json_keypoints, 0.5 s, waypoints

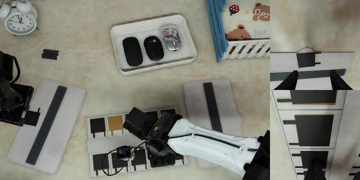R 166 -62 22, -1 -2 -100, 99 13 -1, 0. L 294 336 60, 15 2 -99, 97 -20 14, 56. Camera 10 13 868, 39 -1 -92, 0 -100 1
{"right": {"points": [166.6, -59.9, 142.5, 156.0, -63.0, 22.6, 175.9, -60.5, 22.4]}, "left": {"points": [276.6, 334.4, 179.2, 331.0, 328.6, 65.8, 257.1, 344.1, 55.1]}}

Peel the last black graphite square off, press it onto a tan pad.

{"right": {"points": [182.3, -32.9, 188.7, 187.7, -9.4, 70.7, 207.5, -9.0, 73.4]}, "left": {"points": [278.7, 334.2, 160.0, 324.7, 326.9, 43.0, 250.3, 342.3, 37.6]}}
